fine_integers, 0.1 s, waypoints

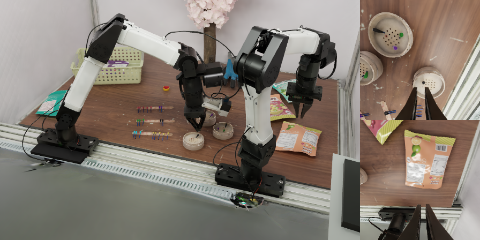R 204 -415 139, 4 1 -100, 1 -100 -1, 11. L 147 -104 63, 4 -14 -99, -98 -22 -1, 14. Camera -916 -390 828, 79 26 -56, 31 -95 0
20385,-41478,13940,-31356,-95,-607,1108,14722,-10441,6310,23790,-19078,1822,1368

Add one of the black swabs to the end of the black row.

20354,-41411,13930,-31365,132,-622,1122,14443,-10726,6115,23803,-19077,1738,1500
